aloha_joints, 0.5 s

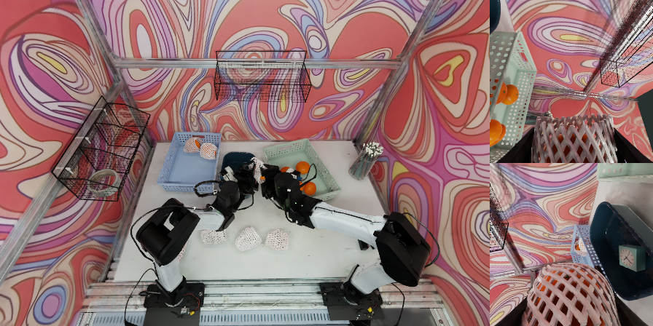R joints 45 90 54 18 20 100, 369 -6 216, 87 40 -28, -28 -6 -96, 66. L joints -40 101 42 62 -7 -100, 398 19 208, 86 -51 5, 6 19 98, 71. Camera -130 63 885, 63 0 -77, -1 -100 0
[-0.692, 1.768, 0.741, 1.081, -0.131, -1.751, 0.78, 0.790, 1.562, 0.940, 0.308, 0.354, 1.741, 0.73]

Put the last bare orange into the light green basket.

[-0.662, 1.789, 0.753, 1.097, -0.184, -1.769, 0.67, 0.902, 1.549, 0.841, 0.525, 0.533, 1.664, 0.66]
